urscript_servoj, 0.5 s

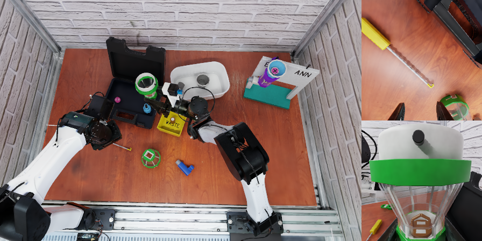R joints 32 130 70 74 -39 10, 428 81 188, 32 93 17, 95 -32 -4, 44. L joints -15 88 65 -59 1 -46, 282 223 105, 11 -5 -99, 50 -86 9, 37. Camera 67 -30 911, 34 0 -94, 2 -100 1
servoj([0.5504, 2.2757, 1.2185, 1.2890, -0.6826, 0.1788]) # right
rq_move(128) # right
servoj([-0.2601, 1.5438, 1.1317, -1.0357, 0.0126, -0.8011]) # left
rq_move(149) # left

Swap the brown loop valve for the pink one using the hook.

servoj([0.5454, 2.2758, 1.2281, 1.2963, -0.6826, 0.1896]) # right
rq_move(255) # right
servoj([-0.0024, 1.7028, 1.2076, -1.0805, 0.1146, -0.9644]) # left
rq_move(152) # left
